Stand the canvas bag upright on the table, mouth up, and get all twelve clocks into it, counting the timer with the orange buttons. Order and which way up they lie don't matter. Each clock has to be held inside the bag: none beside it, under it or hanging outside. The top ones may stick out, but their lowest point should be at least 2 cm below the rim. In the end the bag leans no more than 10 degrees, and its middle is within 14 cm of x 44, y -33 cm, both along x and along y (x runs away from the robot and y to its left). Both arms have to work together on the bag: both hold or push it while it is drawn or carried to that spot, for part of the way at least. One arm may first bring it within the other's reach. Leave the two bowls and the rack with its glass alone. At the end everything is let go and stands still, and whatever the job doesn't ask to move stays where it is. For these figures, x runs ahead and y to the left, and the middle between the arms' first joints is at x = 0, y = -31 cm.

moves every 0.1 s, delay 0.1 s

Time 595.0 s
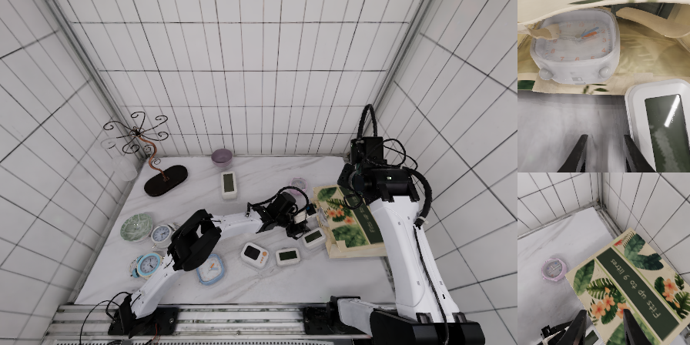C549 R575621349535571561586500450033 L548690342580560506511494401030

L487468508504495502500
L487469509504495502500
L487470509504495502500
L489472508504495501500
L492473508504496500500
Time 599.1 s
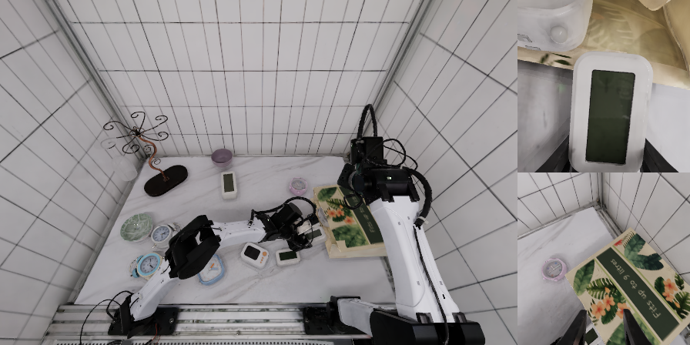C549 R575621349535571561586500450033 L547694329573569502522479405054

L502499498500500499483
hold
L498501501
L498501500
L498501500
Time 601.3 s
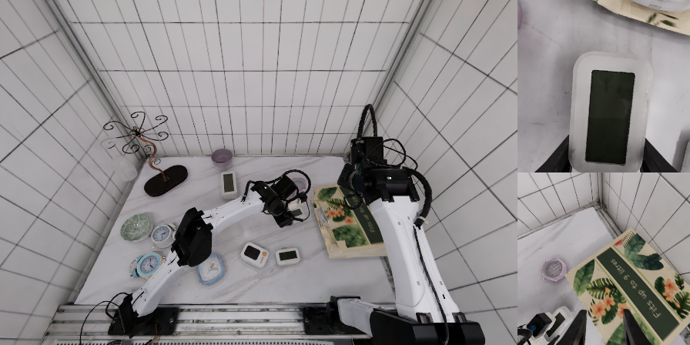C549 R575621349535571561586500450033 L527688351539591511539495408054

L478519503499499512490
L484518503500499508490
L487516503500500506490
L489514503501500505490
L489510504501500505490
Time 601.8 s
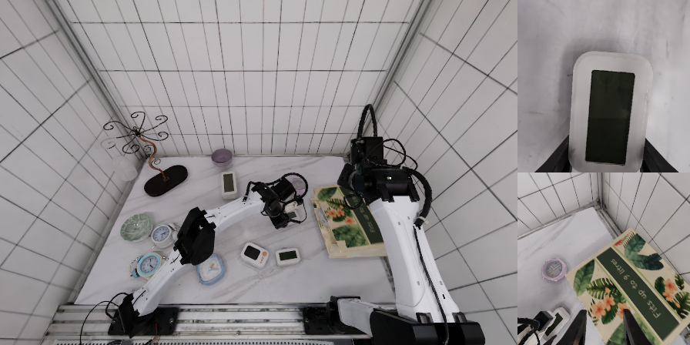C549 R575621349535571561586500450033 L523695351531594510540496408054

L490507504501499504490
L490505504501499504490
L490506504501499504518
L489505503501499504518
L489504503500499505515
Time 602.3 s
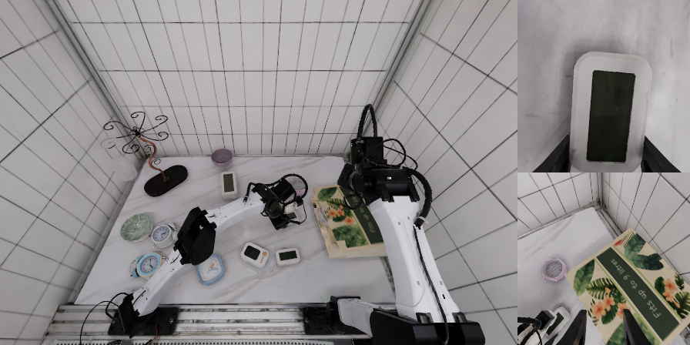C549 R575621349535571561586500450033 L523696351532594510540497408064

L490503502500500504500
L493499503
L496499502
L498499500
hold
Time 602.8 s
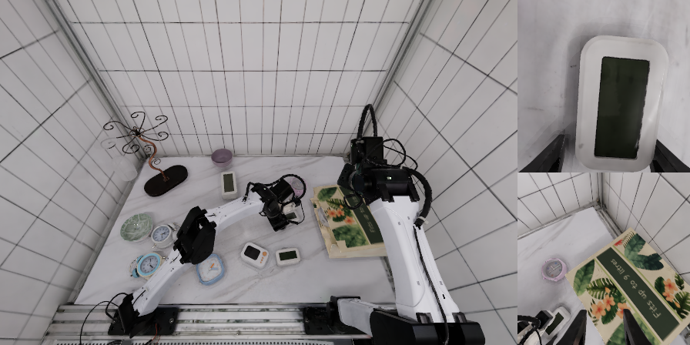C549 R575621349535571561586500450033 L520697352528595510540498408071

L501498500503500492500
L501497500507500485500
L500497500510499478500
L502494502510499474500
L506493504511499472500
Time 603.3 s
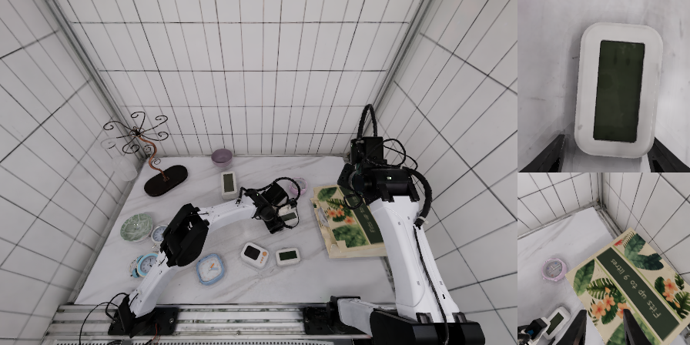C549 R575621349535571561586500450033 L518697351539591517540501408071

L508492504511499471500
L507492503511499471500
L506491503511499470500
L505490502511500470500
L505489501511500470500
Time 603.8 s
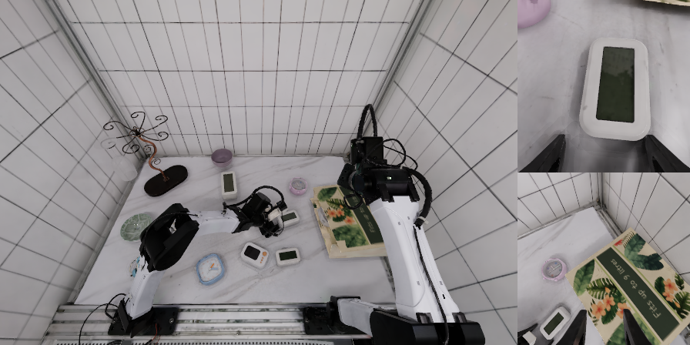C549 R575621349535571561586500450033 L518697351565571529540501408071

L504490500507500478500
L504491499504500486500
L506491500501501491500
L506493498501501493500
L504496497500502495500
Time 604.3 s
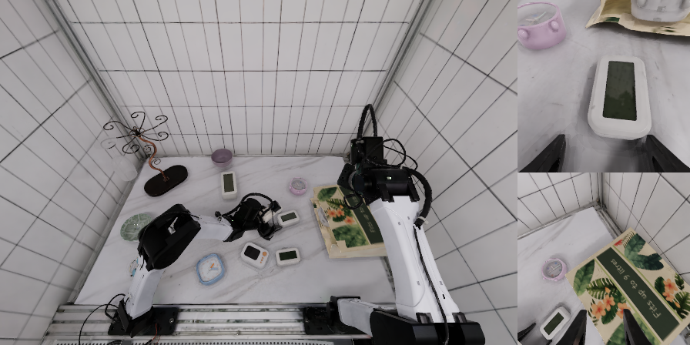C549 R575621349535571561586500450033 L518695352575556535542500409072

L503497496500502495500
L502499496499502497500
L501501497
hold
hold
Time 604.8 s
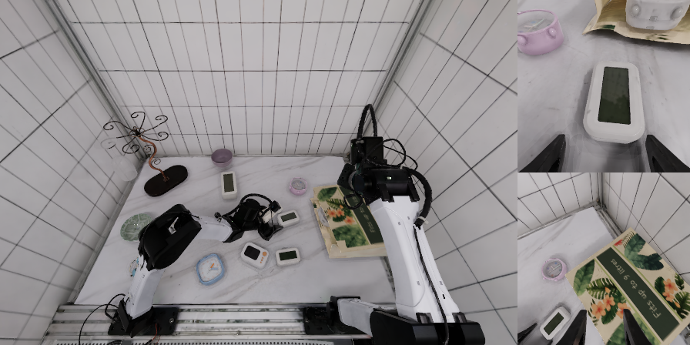C549 R575621349535571561586500450033 L519694351578553533540498408072

hold
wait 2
L505502500500502500500
L510503500500505500500
L515504500500507500500
L520499502501509499500
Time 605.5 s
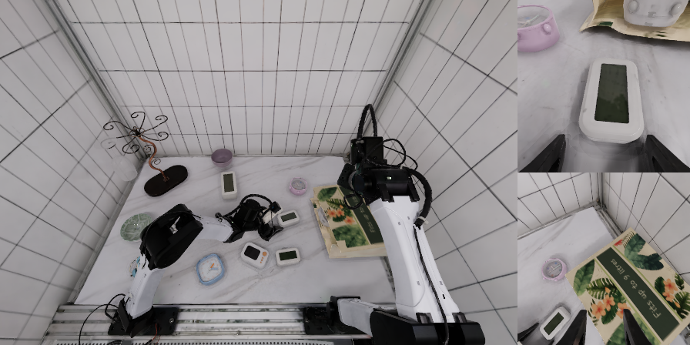C549 R575621349535571561586500450033 L520696351579553531538497408072

L515498501501507500500
L509498499501505501500
L504499498501503501500
L503498499501503501500
L503498499501502501464
